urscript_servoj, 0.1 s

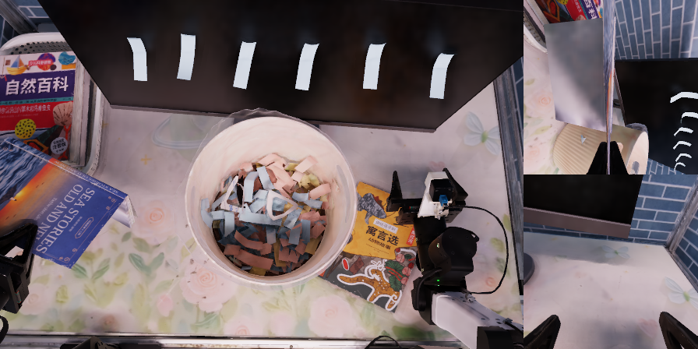R joints -3 88 12 64 -3 -6, 364 -309 112, 98 1 -21, 3 -99 10, 89. L joints 33 49 75 -68 37 -53, 218 322 345, 83 -19 -53, 48 -27 83, 2. Camera 154 -1 938, 25 1 -97, 1 -100 0
servoj([-0.0472, 1.5314, 0.2062, 1.1150, -0.0494, -0.1078]) # right
rq_move(0) # right
servoj([0.5700, 0.8486, 1.3028, -1.1797, 0.6494, -0.9198]) # left
rq_move(250) # left

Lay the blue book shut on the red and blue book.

servoj([0.5402, 0.8641, 1.3630, -1.0971, 0.6883, -1.0808]) # left
rq_move(255) # left
